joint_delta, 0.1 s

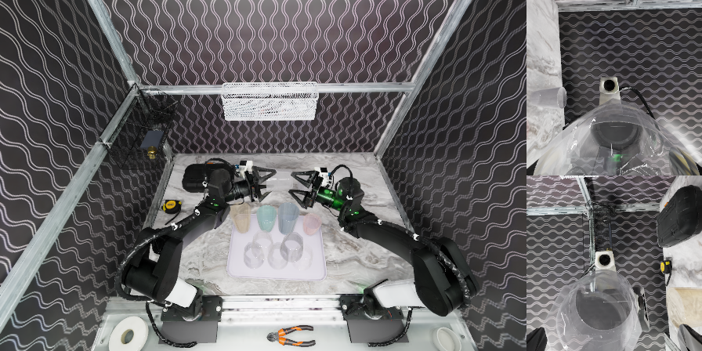R joints 24 80 41 37 -38 90, 336 -47 273, 48 88 -1, -3 0 -100, 93. L joints -23 87 48 39 48 -90, 345 29 284, 34 -94 0, 0 0 100, 82. Camera -123 58 881, 63 0 -77, -1 -100 -1

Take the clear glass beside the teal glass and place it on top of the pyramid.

R518518530514527498501 L500500500500500501496
